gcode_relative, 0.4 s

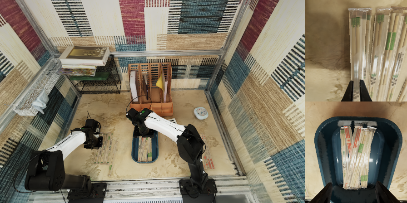R 266 -12 120, 9 3 -100, 0 -100 -3, 69. L 245 296 37, 12 3 -99, 2 -100 -3, 9. Camera -112 -59 915, 63 -1 -77, -3 -100 -1

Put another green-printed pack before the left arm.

T1 G91 G1 X-0.5 Y-0.4 Z0.2 A-0.2 B0.3 C-0.1 S69.9
T2 G91 G1 X-0.5 Y7.3 Z-11.9 A0.4 B-0.2 C0.1 S0.0
